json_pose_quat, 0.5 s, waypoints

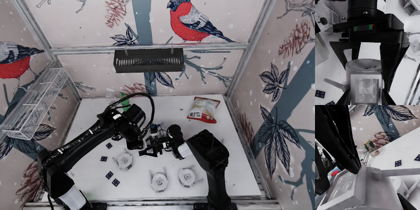R 255 35 145, -26 96 -1, 78 21 -58, 78. L 254 43 200, 7 -28 -96, -96 -27 1, 40. Camera -97 -62 895, 65 2 -76, 0 -100 -3
{"right": {"position": [0.255, 0.035, 0.145], "rotation": [0.664, -0.583, -0.404, -0.235], "gripper": 0.078}, "left": {"position": [0.254, 0.043, 0.200], "rotation": [0.090, 0.787, -0.599, 0.112], "gripper": 0.040}}

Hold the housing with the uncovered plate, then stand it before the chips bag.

{"right": {"rotation": [0.664, -0.584, -0.404, -0.235], "gripper": 0.066}, "left": {"position": [0.254, 0.043, 0.201], "rotation": [0.090, 0.788, -0.599, 0.111], "gripper": 0.032}}
